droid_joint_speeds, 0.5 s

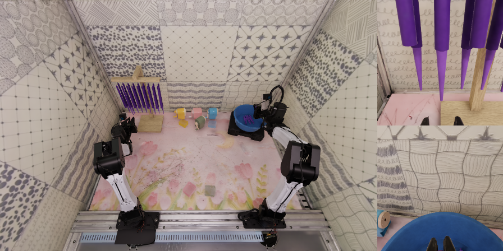R joints -11 107 77 16 -22 -5, 565 -353 234, 95 18 -24, 19 -98 -1, 8. L joints 18 118 56 60 19 1, 533 422 152, 100 -1 -3, -1 -100 1, 22. Camera -119 61 881, 63 0 -77, 0 -100 0

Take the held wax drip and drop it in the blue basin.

[0.01, -0.01, -0.01, 0.00, 0.01, 0.00, 1.00, 0.00, 0.01, 0.01, 0.00, 0.00, 0.00, 0.77]
